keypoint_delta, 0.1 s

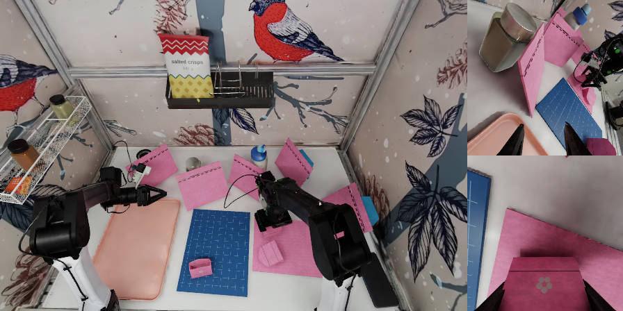R 122 831 399, 0 100 1, 96 0 27, 70. L -282 763 502, 91 31 28, 42 -67 -62, 43. Camera 875, -1 74 67, 100 2 0

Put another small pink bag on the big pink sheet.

R502509501479500494520501502 L500500500498503503502497497
